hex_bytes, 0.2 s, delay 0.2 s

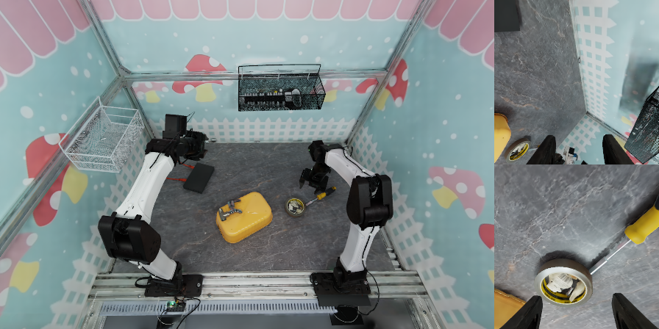R 280 787 489, -10 99 -3, 91 8 -41, 60. L -162 578 561, 34 64 68, 13 -75 65, 42. Camera 880, 0 78 62, 100 0 0

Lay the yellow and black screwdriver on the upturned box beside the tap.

8D588C8417CE8189B95DA8008008008008008008B7
